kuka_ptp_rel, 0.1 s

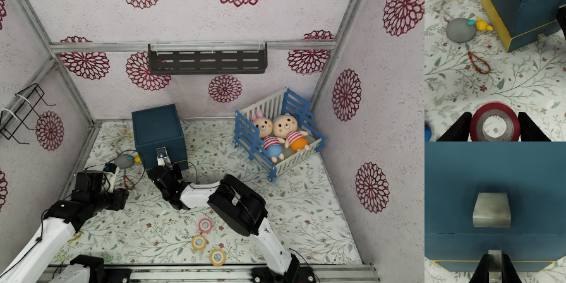R joints 56 125 78 22 39 16, 400 114 115, 91 25 -32, 27 -96 2, 15. L joints -9 51 36 -37 0 0, 254 264 134, 62 -10 -78, -16 -99 0, 54. Camera -139 -80 884, 64 0 -76, -1 -100 -1

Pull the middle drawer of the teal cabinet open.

R: PTP_REL {A1 1.59, A2 -2.52, A3 -4.17, A4 1.09, A5 1.39, A6 0.87}
R: GRIP(4.7)
L: GRIP(42.5)
